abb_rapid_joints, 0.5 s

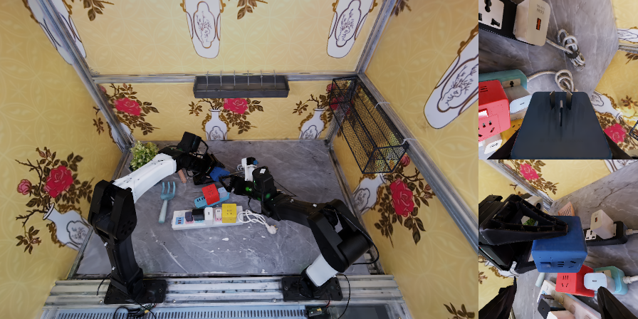R joints 32 91 42 29 -21 45, 352 -19 178, 57 76 -31, 35 -57 -75, 82. L joints -25 110 90 -37 28 -65, 406 30 169, 25 -62 -74, 43 -62 66, 59. Camera -134 -62 882, 65 0 -76, -1 -100 -1
T_ROB_R: MoveAbsJ [32.0,91.1,42.3,29.0,-20.5,44.8], vmax, fine, tool0;
T_ROB_R: g_MoveTo 82.2;
T_ROB_L: MoveAbsJ [-25.0,110.1,90.3,-36.9,27.6,-65.1], vmax, fine, tool0;
T_ROB_L: g_MoveTo 59.1;

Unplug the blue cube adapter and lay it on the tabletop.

T_ROB_R: MoveAbsJ [33.7,99.7,48.3,31.6,-19.2,45.8], vmax, fine, tool0;
T_ROB_R: g_MoveTo 82.5;
T_ROB_L: MoveAbsJ [-25.1,110.7,90.8,-37.3,27.3,-65.1], vmax, fine, tool0;
T_ROB_L: g_MoveTo 17.7;
